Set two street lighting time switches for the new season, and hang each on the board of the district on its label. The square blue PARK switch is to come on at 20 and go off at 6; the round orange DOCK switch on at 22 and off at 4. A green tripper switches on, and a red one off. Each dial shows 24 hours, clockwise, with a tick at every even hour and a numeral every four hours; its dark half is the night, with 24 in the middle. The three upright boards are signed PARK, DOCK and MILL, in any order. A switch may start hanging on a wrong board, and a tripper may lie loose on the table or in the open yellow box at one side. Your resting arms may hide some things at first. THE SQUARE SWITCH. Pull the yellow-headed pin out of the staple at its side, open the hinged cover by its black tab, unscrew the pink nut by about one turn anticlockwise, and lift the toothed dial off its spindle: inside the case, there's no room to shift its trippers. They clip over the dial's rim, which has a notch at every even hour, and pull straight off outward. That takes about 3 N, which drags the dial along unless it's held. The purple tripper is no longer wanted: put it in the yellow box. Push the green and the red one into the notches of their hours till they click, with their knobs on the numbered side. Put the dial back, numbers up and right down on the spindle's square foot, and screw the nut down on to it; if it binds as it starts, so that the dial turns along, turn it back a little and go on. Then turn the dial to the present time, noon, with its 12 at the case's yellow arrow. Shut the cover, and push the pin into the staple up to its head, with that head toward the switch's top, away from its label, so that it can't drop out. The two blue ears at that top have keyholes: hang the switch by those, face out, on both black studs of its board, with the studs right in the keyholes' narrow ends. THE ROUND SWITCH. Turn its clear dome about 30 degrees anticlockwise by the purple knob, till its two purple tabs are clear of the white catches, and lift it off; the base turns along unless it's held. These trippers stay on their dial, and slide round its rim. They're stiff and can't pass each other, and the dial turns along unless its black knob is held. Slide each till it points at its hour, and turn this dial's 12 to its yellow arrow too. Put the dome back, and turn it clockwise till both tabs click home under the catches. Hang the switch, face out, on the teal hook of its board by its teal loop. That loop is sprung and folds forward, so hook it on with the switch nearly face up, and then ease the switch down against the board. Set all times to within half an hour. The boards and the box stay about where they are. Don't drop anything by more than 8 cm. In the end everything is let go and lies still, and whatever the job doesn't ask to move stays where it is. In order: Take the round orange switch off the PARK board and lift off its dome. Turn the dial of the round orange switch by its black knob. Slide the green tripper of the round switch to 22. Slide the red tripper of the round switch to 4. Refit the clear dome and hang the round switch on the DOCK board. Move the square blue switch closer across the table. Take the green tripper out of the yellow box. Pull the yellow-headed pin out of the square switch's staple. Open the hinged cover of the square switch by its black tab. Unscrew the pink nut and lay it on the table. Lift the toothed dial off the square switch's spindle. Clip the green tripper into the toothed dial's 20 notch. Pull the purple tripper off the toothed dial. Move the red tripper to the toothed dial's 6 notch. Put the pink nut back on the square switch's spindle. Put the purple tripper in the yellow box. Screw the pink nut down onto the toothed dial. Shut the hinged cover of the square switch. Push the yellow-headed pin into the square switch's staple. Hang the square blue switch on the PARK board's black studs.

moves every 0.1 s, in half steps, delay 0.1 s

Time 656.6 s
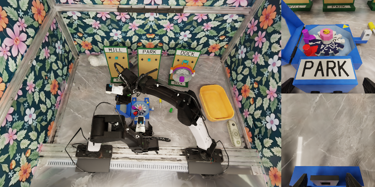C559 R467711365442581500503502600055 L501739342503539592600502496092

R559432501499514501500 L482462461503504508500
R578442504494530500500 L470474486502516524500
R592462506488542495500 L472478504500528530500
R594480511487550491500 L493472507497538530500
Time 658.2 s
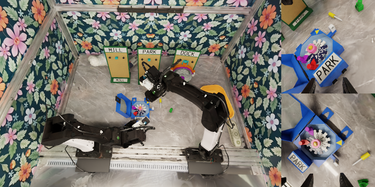C559 R515712367472595511575514565037 L499726337537557573563542435037

R605502496484556482500 L514492494490556532500
R605502496484556482500 L521486495490556529500
R603502495484554482500 L525480499490558526500
R604502493484554482500 L528476499490558523500
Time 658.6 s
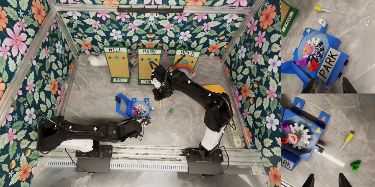C559 R528714369483598509590512542035 L497727338540568561539548421037

R604502490484554482500 L526478502490558523500
R604502490484554482500 L526478502491558522500
R604502487484554479500 L524482506491558522500
R604502487484554479500 L523486508490558523500
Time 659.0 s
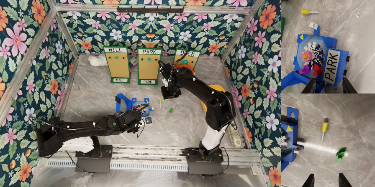C559 R542717370492600504598507517035 L498725341541577549513548413037

R577500484488538483500 L522488512490558523500
R549500483491524489500 L522488515491560522500
R526498481494512492500 L520488516489558520500
R518496481494508495500 L519490518489558520500
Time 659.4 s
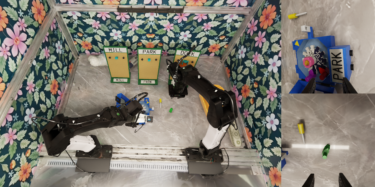C559 R551717371498600500600502499035 L498726345537586535485543411037

R516496482497506494500 L519488518489558520500
R516496482497504494500 L518490519489558520500
R515496487497504494500 L514492521489556520500
R510492493 L511494521489556520500
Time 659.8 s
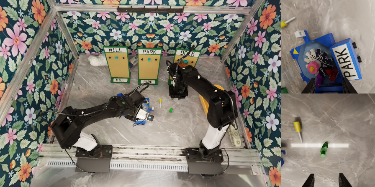C559 R552718369500600498600500497035 L498726350530593522458534416037

R506490497 L508494521488554522500
R503492500 L508494521488554522500
R501494501 L508494521488552522500
L504496520487552523500
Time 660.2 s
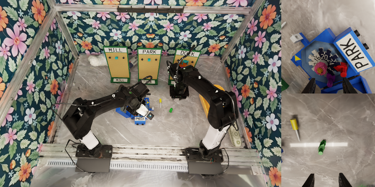C559 R553717368501600498600499496035 L499726355520597513435523428037

L501496517487548523500
L498496517487544520500
L493498513489536517500
L493498505492524512500
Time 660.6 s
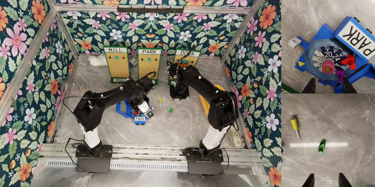C559 R554717368501600498600498496035 L500726360510599505418511444037

L493498505493522510500
L497496509493522510500
L502496515492524512500
L501498517492522512500
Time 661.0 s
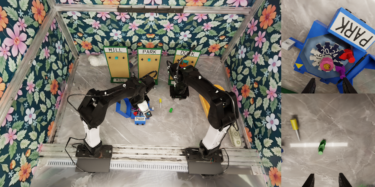C559 R554717368501600498600498496035 L499726361503600503411504454037

L497498509492516509500
L494498500493508505500
L496496496494504500500
L500496497494500497500
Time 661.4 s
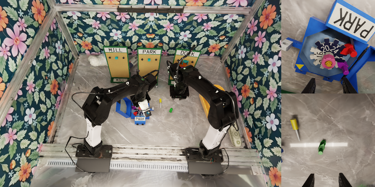C559 R554717368501600498600498496035 L499727363498600502408499461037

L501496499494500497500
L501496499494500497500
L504496498496500496500
L506498497
